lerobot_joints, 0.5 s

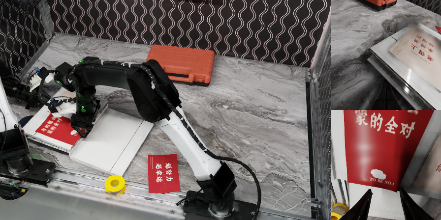R joints 69 135 117 -65 -3 -27, 167 156 64, -1 14 -99, 99 10 0, 56. L joints 35 116 56 -46 54 96, 293 344 24, 33 -76 -57, -84 -51 20, 0. Camera -569 -286 938, 70 17 -70, 23 -97 0
{"right_j1.pos": 69.2, "right_j2.pos": 135.0, "right_j3.pos": 117.4, "right_j4.pos": -65.2, "right_j5.pos": -3.3, "right_j6.pos": -26.8, "right_grip.pos": 60, "left_j1.pos": 35.0, "left_j2.pos": 116.3, "left_j3.pos": 56.1, "left_j4.pos": -45.8, "left_j5.pos": 53.7, "left_j6.pos": 95.9, "left_grip.pos": 0}

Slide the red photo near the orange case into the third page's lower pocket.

{"right_j1.pos": 69.5, "right_j2.pos": 137.5, "right_j3.pos": 121.4, "right_j4.pos": -65.8, "right_j5.pos": -2.5, "right_j6.pos": -20.7, "right_grip.pos": 60, "left_j1.pos": 35.0, "left_j2.pos": 116.3, "left_j3.pos": 56.1, "left_j4.pos": -45.8, "left_j5.pos": 53.7, "left_j6.pos": 95.9, "left_grip.pos": 0}
